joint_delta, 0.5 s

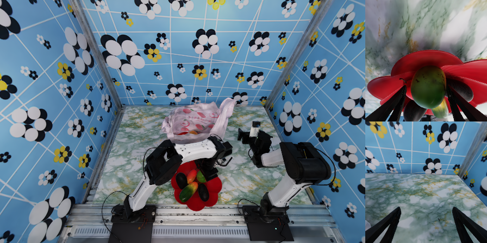R joints -1 98 25 59 0 -1, 423 -312 115, 97 -2 -24, -2 -100 2, 92. L joints -62 123 98 -72 1 0, 177 -30 58, -8 12 -99, -88 -48 2, 74. Camera -136 78 842, 65 0 -76, 0 -100 0

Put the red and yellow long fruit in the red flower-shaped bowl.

L501501501488503501501
